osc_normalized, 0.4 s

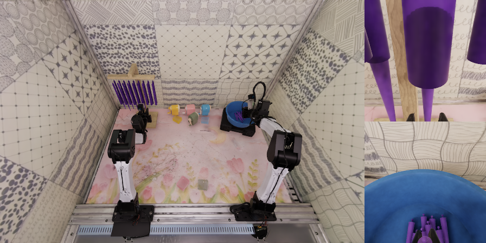R 583 -362 157, 85 14 -50, 15 -99 -2, 8. L 594 310 141, 100 -2 -1, -2 -100 0, 22. Camera -119 61 881, 63 0 -77, 0 -100 0

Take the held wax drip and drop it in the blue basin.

[-0.003, 0.005, 0.020, 0.008, -0.005, 0.001, 0.52, 0.001, -0.001, -0.005, 0.000, 0.013, 0.010, 1.00]
